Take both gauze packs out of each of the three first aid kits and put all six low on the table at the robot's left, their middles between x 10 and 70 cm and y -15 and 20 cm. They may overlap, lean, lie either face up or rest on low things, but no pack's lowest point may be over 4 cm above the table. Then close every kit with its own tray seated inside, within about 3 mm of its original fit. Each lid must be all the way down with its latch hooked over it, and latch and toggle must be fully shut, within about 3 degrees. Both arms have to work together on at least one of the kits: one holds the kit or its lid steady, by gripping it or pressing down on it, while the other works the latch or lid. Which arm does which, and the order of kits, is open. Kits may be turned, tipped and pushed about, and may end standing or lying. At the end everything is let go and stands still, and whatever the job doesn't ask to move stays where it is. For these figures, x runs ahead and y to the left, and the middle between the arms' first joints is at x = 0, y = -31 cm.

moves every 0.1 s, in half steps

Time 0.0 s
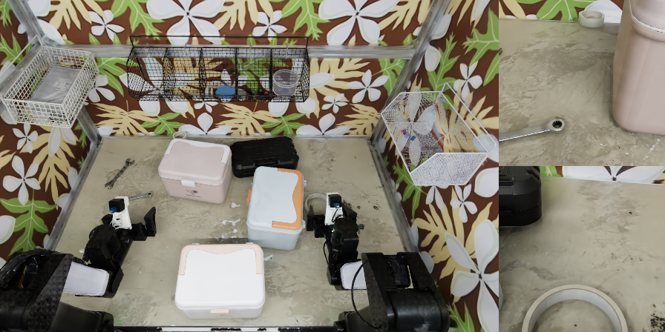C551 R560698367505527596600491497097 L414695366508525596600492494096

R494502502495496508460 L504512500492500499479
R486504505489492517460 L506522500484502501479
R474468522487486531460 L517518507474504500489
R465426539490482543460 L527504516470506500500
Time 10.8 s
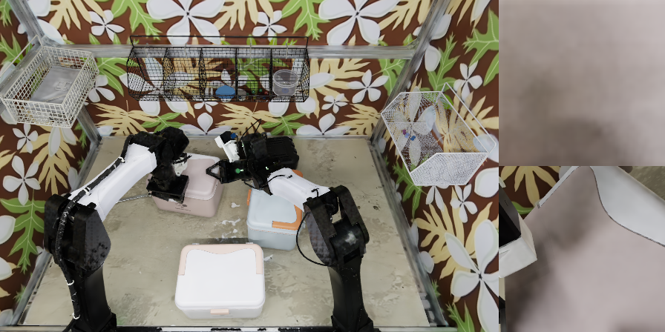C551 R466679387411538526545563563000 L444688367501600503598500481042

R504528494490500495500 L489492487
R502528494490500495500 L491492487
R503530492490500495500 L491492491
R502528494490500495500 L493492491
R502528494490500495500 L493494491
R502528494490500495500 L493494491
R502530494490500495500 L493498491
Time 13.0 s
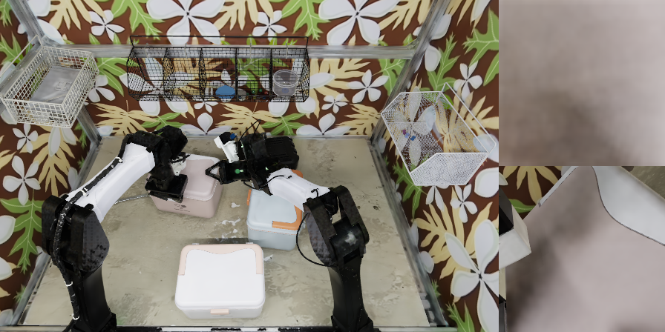C551 R466679386411538525545563563000 L443687367501600503598500481042

R504528498490502495500 L498502496
R506528498490502495500 L498502498
R506528500490504495500
R506528500492504495500
R506528500492504495500
R506528500490504495500
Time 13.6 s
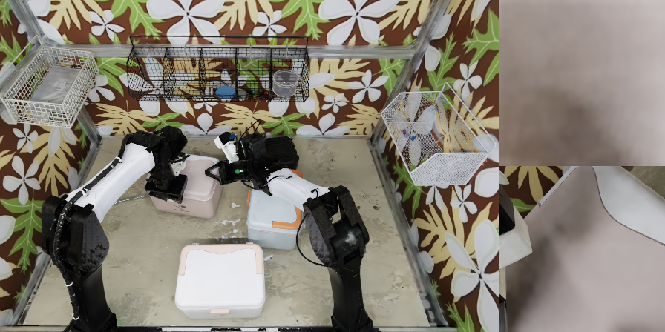C551 R466679385411538525544563564000 L443687366501600502598500482042

R506528500490504495500
R506528500490504495500
R506528500490504495500 L502502506506500498504
R506528500491504493500 L503502510510500497500
R506528502490504495500 L505500516518500495500
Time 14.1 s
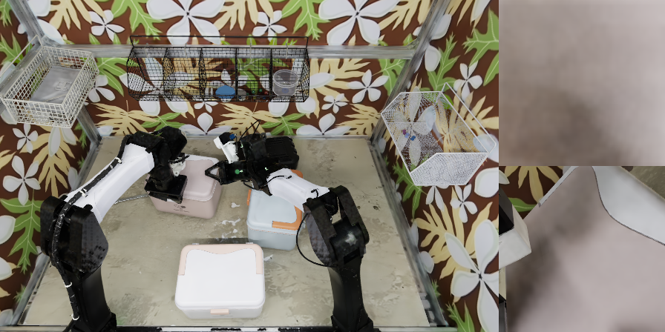C551 R466679385411538525544563564000 L443687366501600503598500482042

R506528502490504495500 L506498523527500494500
R508528503490504495500 L510496529539500491500
R508528505493504493500 L511492533547500490500
R508528505493504493500 L513488537555500488500
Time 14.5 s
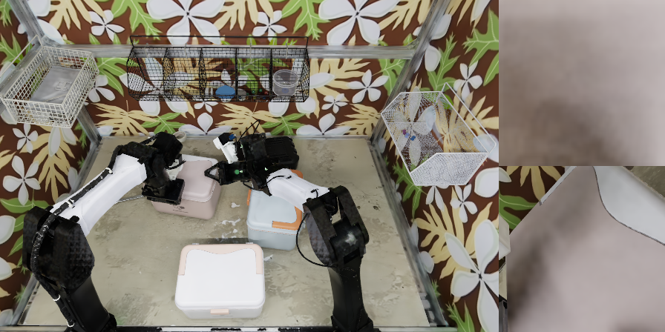C551 R465679385410538524544564564000 L442687366503599516598500481042

R509528507493506493500 L517484541561498487500
R509528507493506493500 L519480544567498485500
R509528507493506493500 L519476544572498484500
R509528507493506493500 L519472542576498484500
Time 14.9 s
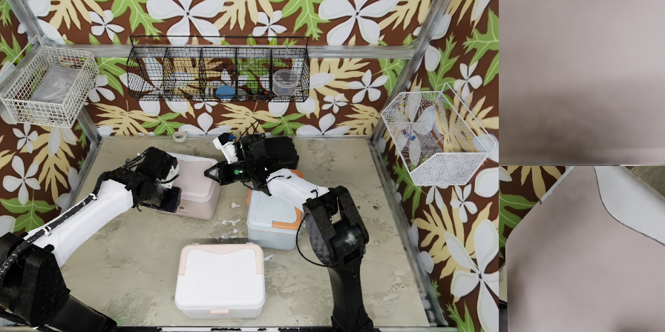C551 R465679384410538523543564564000 L441687365508591541598500481042

R509528509493506493500 L519468542576498482500
R511528509493506493500 L519466540576498482500
R511528511493506493500 L519464538574498482500
R511528511495506494500 L519466536572498484500
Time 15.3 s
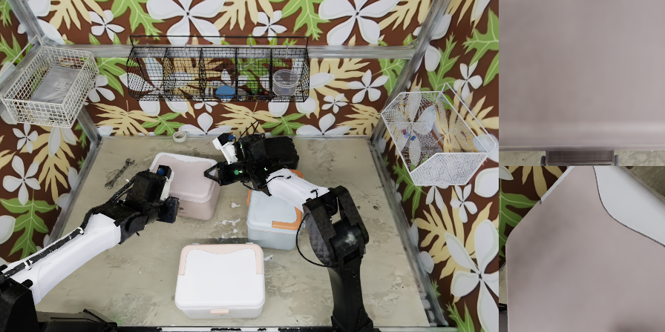C551 R465679384410538523543564564000 L441687365513575565598500481042

R511528511495508494500 L517466532568498483500
R511528511495508494500 L516472527559500487500
R511528511495508494500 L514476523553500488500
R511528511495508494500 L514480519543500489500
